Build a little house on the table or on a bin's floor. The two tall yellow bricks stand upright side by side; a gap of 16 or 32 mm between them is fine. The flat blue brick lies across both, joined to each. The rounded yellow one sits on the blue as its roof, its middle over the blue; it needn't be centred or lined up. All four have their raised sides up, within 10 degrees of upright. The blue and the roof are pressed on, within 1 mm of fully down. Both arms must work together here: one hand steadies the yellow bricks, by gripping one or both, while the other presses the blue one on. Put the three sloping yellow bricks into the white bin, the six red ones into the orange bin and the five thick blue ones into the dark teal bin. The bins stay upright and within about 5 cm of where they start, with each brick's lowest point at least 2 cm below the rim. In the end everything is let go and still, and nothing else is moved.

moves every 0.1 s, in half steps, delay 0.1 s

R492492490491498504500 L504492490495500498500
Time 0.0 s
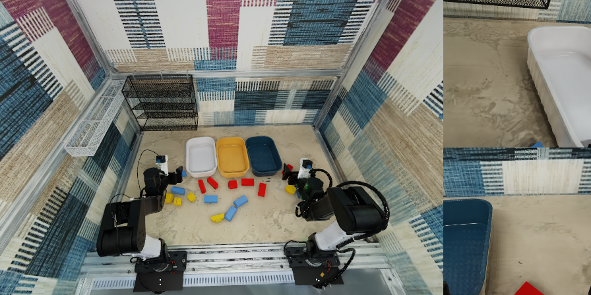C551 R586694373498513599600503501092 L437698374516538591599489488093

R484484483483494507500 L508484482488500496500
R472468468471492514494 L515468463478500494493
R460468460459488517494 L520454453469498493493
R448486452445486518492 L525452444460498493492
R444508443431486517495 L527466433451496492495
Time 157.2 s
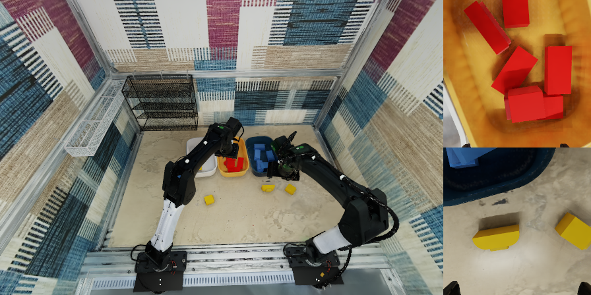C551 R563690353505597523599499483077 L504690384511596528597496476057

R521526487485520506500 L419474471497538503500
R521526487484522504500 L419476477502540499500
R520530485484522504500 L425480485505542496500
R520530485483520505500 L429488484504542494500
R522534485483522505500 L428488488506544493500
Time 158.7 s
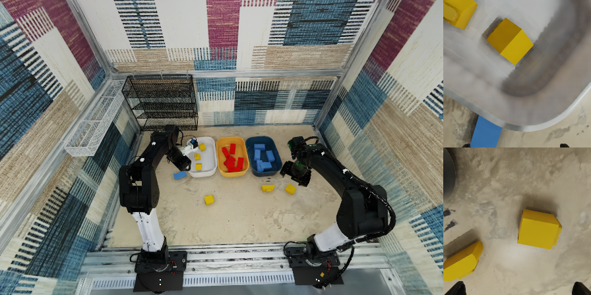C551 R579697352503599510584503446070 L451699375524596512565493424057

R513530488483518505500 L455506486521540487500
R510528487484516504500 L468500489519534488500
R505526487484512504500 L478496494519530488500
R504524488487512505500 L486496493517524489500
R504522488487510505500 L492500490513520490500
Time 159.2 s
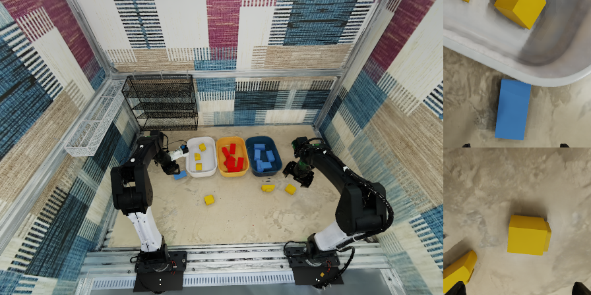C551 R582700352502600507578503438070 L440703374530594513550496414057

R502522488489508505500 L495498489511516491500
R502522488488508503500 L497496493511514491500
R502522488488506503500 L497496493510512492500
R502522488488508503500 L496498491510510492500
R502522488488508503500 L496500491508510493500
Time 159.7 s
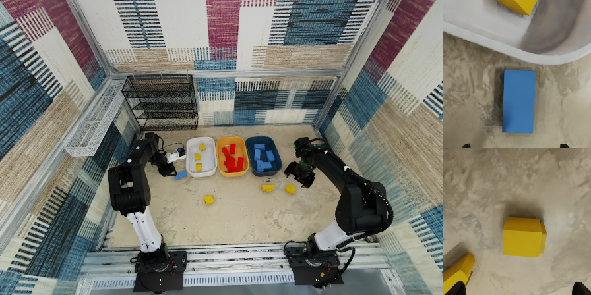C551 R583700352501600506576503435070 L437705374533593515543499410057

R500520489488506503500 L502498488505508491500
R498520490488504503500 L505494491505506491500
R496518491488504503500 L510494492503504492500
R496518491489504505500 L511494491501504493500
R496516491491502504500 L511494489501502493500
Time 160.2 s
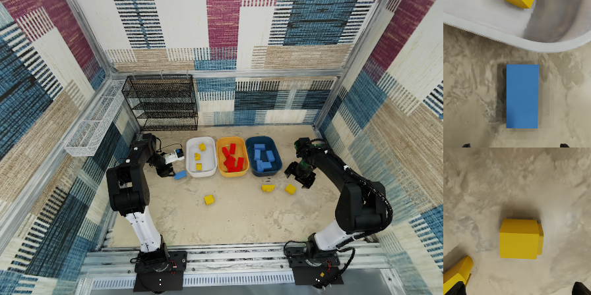C551 R584701352501600504575502434070 L435705373534593516540501409057

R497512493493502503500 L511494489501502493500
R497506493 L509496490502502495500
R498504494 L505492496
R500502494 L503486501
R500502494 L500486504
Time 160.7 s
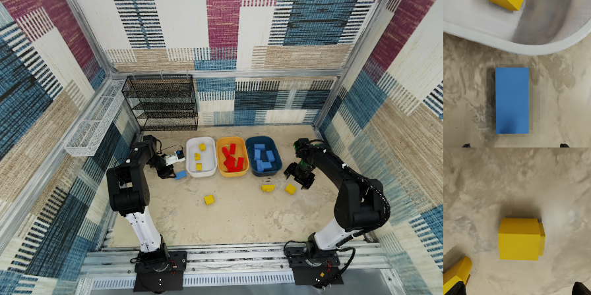C551 R583703351499600502574502433070 L437706372537592515539499408057

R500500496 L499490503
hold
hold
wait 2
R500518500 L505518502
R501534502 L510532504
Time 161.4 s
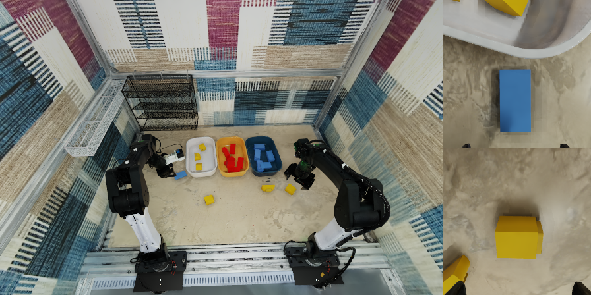C551 R583703351499600500574501433070 L437704372537591517539501408057

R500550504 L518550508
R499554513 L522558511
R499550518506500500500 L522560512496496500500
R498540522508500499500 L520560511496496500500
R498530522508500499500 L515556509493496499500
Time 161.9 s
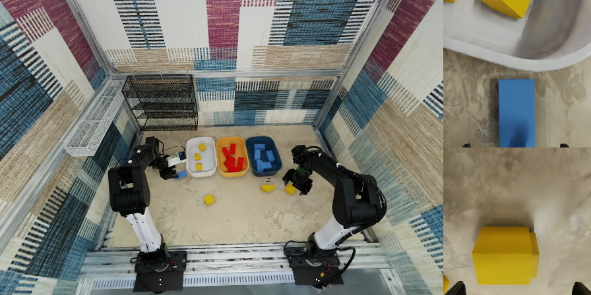C551 R583712348499600496574498433070 L438709373537591519538503408057

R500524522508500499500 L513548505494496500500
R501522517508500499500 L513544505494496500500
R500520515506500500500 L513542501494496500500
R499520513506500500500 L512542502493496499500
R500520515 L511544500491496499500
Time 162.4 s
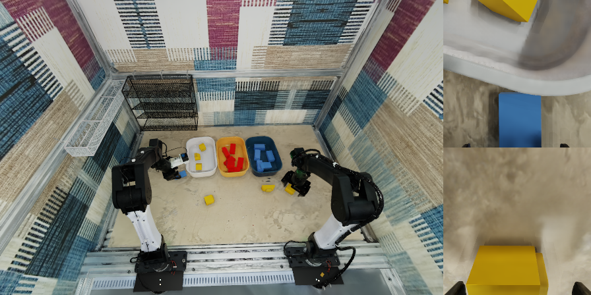C551 R583717349499600498574499433070 L440715375537591520539504408057

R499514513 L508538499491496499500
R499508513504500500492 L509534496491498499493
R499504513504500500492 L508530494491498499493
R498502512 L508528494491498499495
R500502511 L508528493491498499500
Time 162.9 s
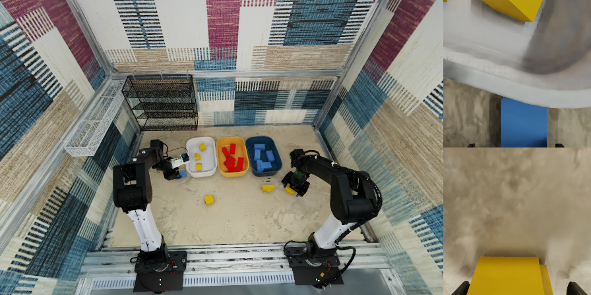C551 R583719350499600498574500432062 L441716376537591520540504408051

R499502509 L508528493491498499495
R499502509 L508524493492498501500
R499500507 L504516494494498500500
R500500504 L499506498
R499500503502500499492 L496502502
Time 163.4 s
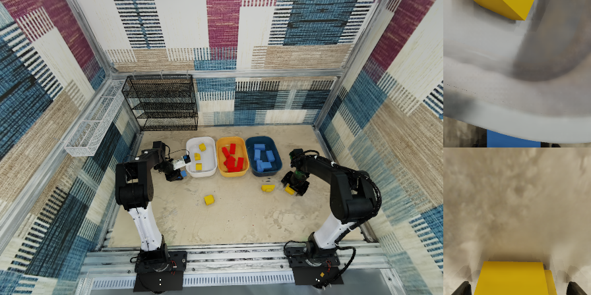C551 R583720350499600500574500432062 L442720375537591517540500408046

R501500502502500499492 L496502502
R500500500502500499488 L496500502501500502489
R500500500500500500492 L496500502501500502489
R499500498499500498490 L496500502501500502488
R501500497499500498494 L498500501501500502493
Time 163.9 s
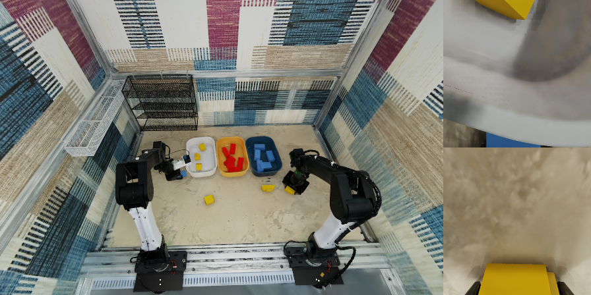C551 R583720351499600501574501432047 L442720375537591516540500408036

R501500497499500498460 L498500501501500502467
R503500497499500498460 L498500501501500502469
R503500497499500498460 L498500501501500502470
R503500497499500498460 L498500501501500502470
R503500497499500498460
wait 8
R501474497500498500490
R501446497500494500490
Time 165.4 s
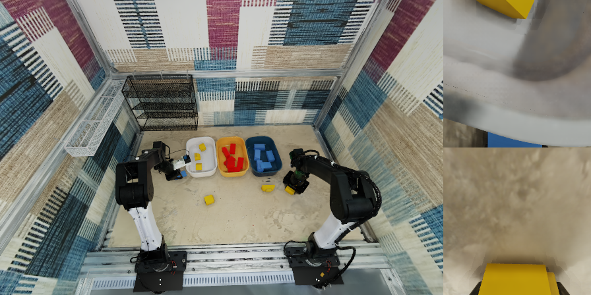C551 R583720351500600500573501432042 L442720375537591516540500409031

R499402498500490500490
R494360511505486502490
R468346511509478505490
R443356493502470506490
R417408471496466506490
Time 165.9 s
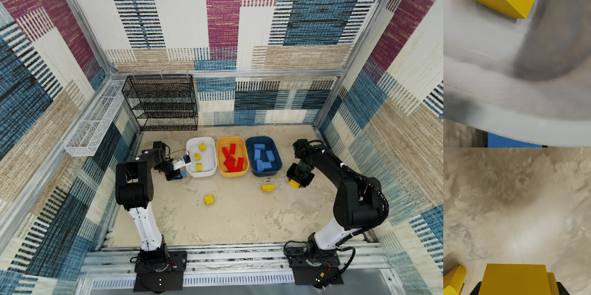C551 R583702352502600502577500436042 L442720375537591516540500408031

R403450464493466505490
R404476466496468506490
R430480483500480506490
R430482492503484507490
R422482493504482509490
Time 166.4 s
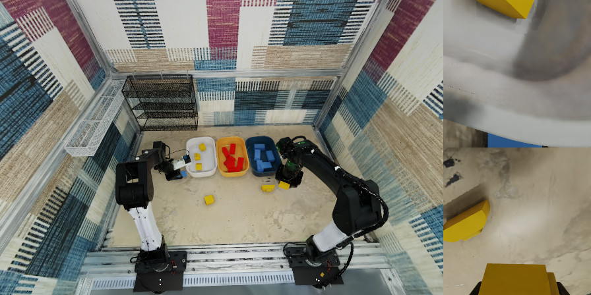C551 R568695346503600498589496454042 L442720375537591516540500408031

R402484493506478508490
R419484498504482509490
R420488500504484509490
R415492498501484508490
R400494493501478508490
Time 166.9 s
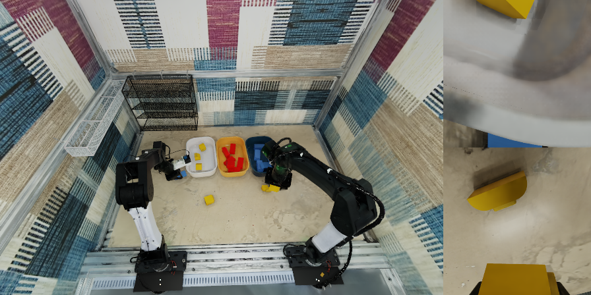C551 R555695342503600499594497466042 L442720375537591516540500408031

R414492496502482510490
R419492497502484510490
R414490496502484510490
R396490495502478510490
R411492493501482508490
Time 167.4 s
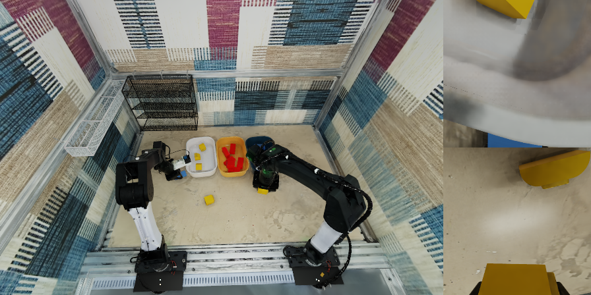C551 R543695340503600499597497477042 L442720375537591517540500408031

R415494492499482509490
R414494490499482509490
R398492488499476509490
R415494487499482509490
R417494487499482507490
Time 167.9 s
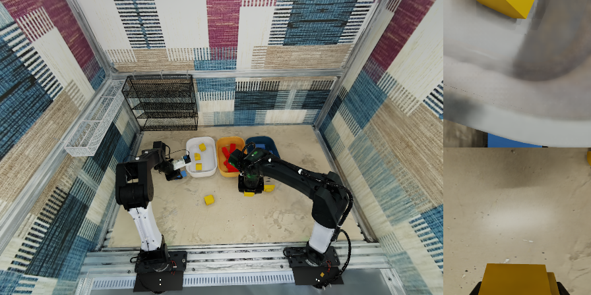C551 R526696337502600501600498493042 L442720375537591517540500408031

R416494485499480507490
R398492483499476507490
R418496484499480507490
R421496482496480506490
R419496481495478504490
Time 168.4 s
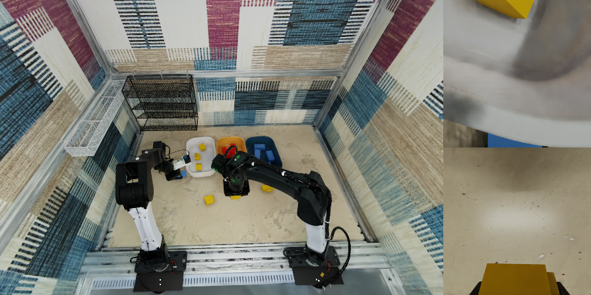C551 R512696334501600501600498506042 L442720375537591517540500408031

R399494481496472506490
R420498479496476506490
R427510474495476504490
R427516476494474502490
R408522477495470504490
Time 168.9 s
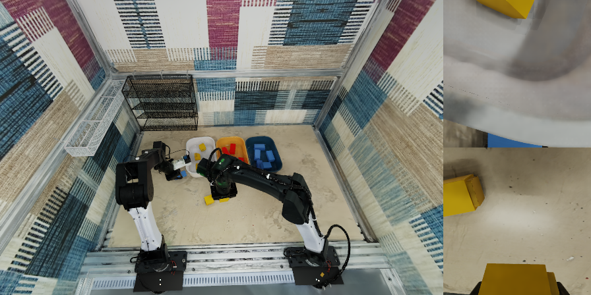C551 R499697332501600501598499518042 L442720375537591517540500408031

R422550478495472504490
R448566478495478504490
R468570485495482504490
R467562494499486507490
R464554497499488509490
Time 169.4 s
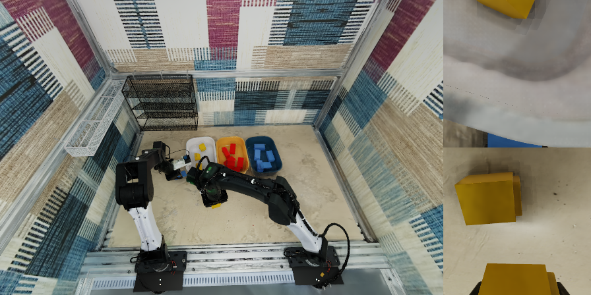C551 R490706329503600500596497529042 L442720375537591517540500408031

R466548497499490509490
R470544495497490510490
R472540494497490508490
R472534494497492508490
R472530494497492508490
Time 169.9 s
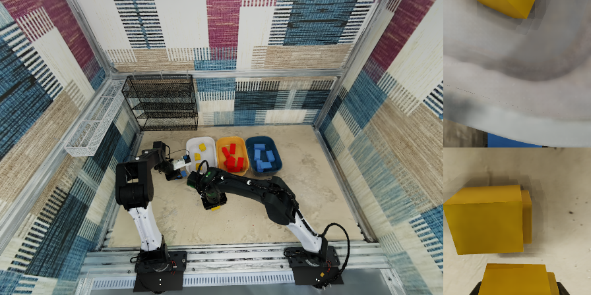C551 R489713330502600501595497532042 L442720375537591517540500408031

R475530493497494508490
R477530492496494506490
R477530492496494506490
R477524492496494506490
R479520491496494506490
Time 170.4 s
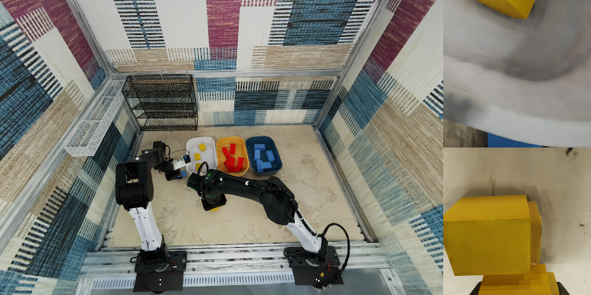C551 R489717330501600502595498532042 L442720375537591517540500408031

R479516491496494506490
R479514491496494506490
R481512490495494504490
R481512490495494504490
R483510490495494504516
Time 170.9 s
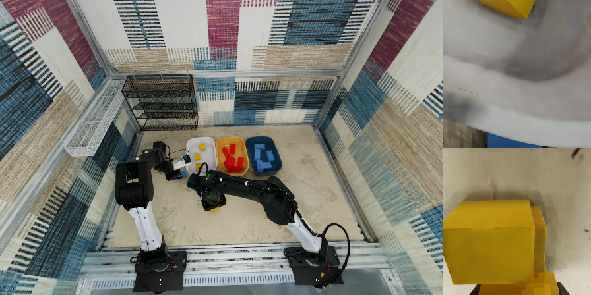C551 R488718330501600502594498533042 L442720375537591517540500408031

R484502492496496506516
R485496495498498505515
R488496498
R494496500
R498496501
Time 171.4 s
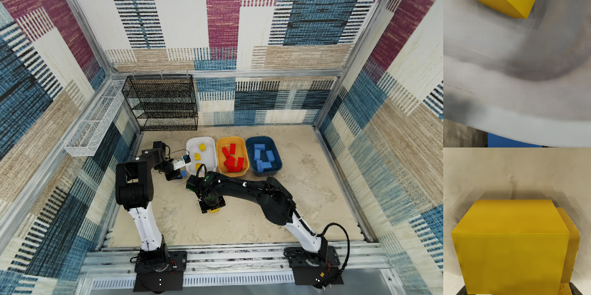C551 R486719329499600500594501535057 L442720375537591517540501408031

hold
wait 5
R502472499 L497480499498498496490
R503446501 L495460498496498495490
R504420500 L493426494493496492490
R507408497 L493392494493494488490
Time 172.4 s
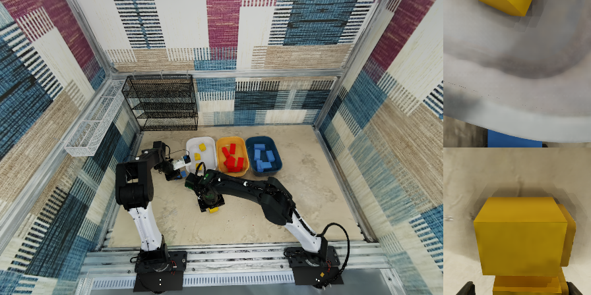C551 R485715329498600500594502535057 L442719374536592515541499409031

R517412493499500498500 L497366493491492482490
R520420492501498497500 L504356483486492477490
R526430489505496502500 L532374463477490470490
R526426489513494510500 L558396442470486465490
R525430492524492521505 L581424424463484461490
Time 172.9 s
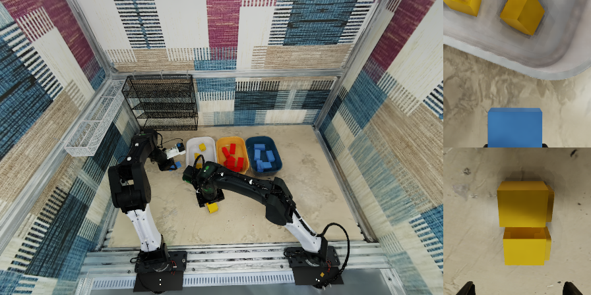C551 R486703329498600501593502536057 L439699375539591513545493411031

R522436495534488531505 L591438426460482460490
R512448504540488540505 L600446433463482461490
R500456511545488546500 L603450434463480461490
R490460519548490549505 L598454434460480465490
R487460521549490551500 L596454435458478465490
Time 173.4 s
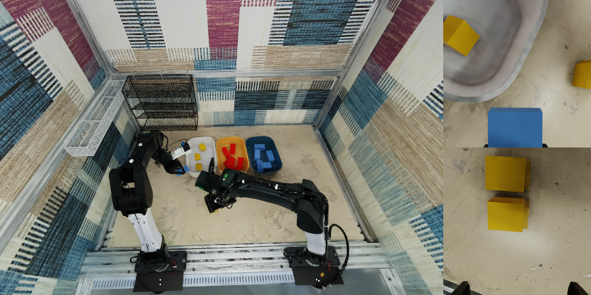C551 R494697324485598514590507543065 L453693364552586499551468420031

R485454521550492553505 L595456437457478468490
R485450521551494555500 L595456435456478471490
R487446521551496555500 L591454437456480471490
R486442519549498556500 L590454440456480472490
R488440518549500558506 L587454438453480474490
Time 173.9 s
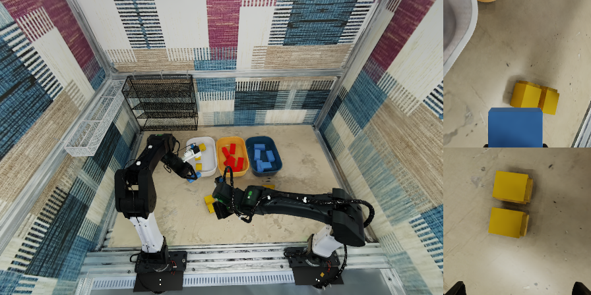C551 R498696323465588533585516550070 L467690354560579486553448433031

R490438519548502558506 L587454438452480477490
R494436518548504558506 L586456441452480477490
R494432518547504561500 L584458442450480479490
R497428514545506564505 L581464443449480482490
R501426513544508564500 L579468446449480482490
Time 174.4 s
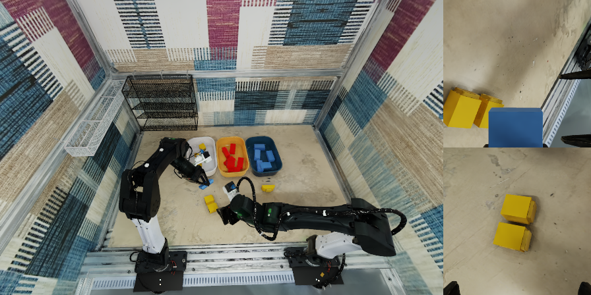C551 R501695322443565551578524557079 L483688343567568471554428456031

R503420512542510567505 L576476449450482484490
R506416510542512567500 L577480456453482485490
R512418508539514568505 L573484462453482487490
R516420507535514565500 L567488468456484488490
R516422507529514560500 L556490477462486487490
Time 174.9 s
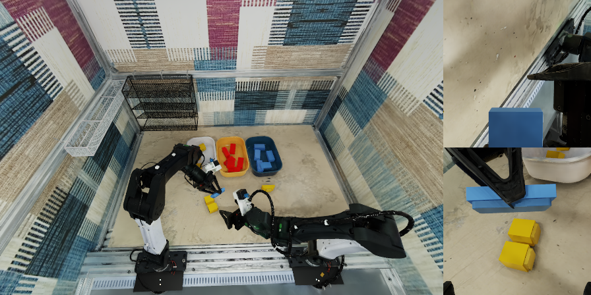C551 R504693321431537562573531561086 L495688333571558460555419480031

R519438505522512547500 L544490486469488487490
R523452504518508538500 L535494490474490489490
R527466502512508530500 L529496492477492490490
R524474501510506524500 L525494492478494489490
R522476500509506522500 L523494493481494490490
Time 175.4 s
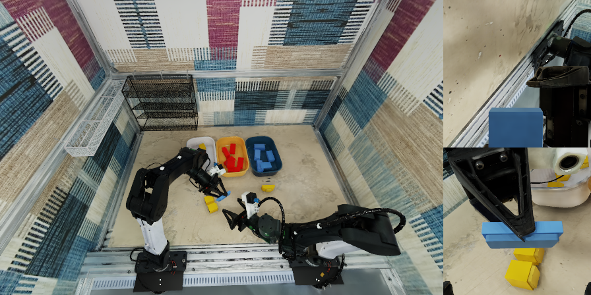C551 R507689321429519568569538562087 L500689330573553457555417492031

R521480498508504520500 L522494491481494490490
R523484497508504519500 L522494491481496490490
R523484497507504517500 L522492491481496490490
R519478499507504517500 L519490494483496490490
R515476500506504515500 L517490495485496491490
